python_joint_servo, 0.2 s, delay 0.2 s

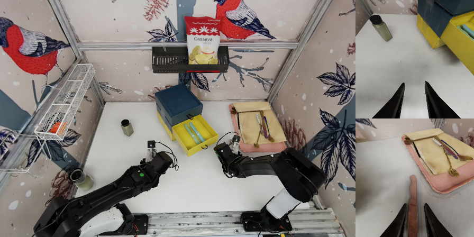R joints 36 94 32 10 46 43, 332 -216 45, 75 -34 -56, -41 -91 0, 35. L joints -47 59 32 -26 -36 -38, 246 182 126, 75 5 -66, 6 -100 -1, 37. Camera -133 85 883, 64 -2 -77, -2 -100 1
right.servo_j([0.628, 1.645, 0.551, 0.176, 0.806, 0.745])
right.gripper.move(0.035)
left.servo_j([-0.829, 1.031, 0.562, -0.459, -0.625, -0.663])
left.gripper.move(0.037)

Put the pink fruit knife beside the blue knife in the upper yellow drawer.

right.servo_j([0.626, 1.644, 0.555, 0.160, 0.809, 0.742])
right.gripper.move(0.036)
left.gripper.move(0.038)
